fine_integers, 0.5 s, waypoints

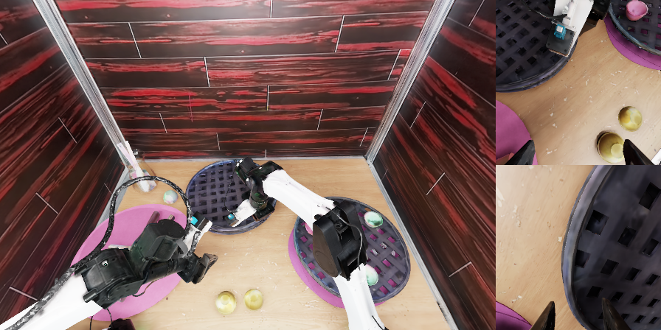R 380 -26 95, 15 10 -98, 81 55 18, 41. L 197 111 199, 53 -47 -71, -63 -78 5, 76. Camera -75 -27 796, 70 3 -71, 2 -100 -3
37956,-2644,9452,14262,26953,2445,4132,19681,11068,19921,25169,-8622,10135,7558

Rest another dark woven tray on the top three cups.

37126,-3301,9284,14178,27256,1804,4030,19681,11068,19922,25169,-8622,10135,7640
